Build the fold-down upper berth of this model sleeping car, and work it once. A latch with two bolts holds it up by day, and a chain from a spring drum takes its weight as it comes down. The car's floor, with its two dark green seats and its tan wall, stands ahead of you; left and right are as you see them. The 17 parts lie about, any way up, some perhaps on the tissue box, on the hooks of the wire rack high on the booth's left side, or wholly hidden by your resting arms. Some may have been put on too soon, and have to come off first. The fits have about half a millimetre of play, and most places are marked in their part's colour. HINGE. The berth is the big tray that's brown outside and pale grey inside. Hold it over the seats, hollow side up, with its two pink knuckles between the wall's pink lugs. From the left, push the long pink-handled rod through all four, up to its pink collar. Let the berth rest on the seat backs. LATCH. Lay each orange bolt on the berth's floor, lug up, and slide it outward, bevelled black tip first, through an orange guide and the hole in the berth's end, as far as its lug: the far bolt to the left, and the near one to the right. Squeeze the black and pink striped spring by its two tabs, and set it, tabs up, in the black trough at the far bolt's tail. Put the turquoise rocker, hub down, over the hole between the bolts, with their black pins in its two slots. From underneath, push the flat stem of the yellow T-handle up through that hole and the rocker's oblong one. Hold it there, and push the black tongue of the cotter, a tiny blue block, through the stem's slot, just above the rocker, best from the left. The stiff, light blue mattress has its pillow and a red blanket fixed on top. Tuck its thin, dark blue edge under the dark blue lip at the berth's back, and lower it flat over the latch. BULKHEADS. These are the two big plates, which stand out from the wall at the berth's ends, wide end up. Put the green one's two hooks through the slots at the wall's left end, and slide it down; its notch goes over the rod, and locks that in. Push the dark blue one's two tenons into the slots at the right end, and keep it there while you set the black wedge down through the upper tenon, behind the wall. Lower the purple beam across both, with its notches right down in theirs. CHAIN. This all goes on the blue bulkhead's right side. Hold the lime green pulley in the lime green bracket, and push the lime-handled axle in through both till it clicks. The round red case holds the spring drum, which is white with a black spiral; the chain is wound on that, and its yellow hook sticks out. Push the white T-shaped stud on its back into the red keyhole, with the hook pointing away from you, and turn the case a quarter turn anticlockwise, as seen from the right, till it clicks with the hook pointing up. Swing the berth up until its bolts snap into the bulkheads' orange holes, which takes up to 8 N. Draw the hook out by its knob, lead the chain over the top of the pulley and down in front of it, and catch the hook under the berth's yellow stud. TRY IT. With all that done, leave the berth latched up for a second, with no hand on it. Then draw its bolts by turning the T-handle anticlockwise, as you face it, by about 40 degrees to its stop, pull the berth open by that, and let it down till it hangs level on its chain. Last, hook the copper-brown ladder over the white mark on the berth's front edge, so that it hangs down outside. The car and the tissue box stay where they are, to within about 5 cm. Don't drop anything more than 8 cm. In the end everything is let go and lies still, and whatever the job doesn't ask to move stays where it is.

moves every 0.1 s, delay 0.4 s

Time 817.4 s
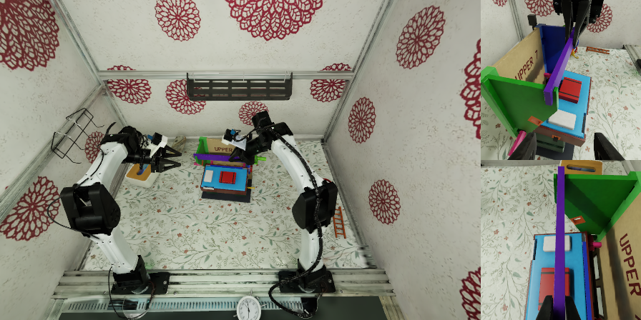C550 R490653384424565508510499599008 L442650381595529512513500401047

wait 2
R500500501500500500493
R500499501500500500523
R500500501500500500523
R500500501500500501517
hold
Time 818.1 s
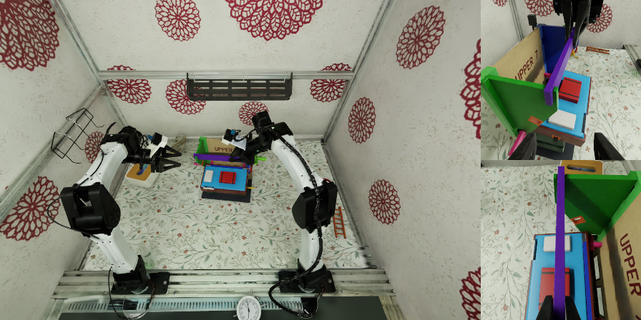C550 R490653384424565508510500599008 L442650381595529512513500401047

hold
hold
R510491497
R521482496
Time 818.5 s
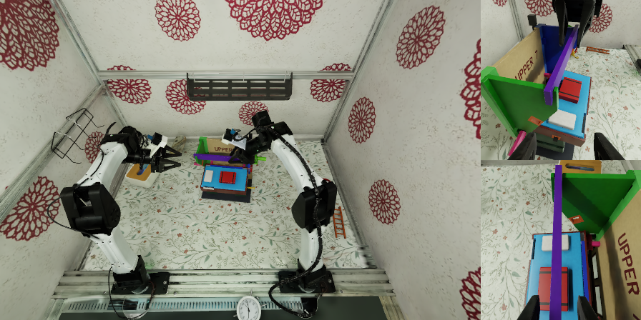C550 R490653385425565509511499599029 L442650381595529512513500401047

R529474493
R531468490
R519480488497497501500
R509493488496497500500
